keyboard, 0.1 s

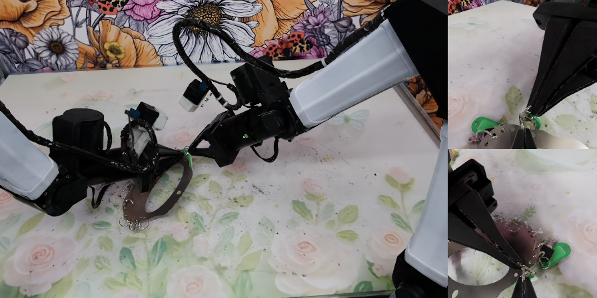R -65 442 443, -80 57 17, 33 19 93, 1. L -103 455 437, 80 34 49, 54 -6 -84, 2. Camera 512, -1 71 71, 100 2 0

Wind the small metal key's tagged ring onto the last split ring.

R> x1 L> s1 x2
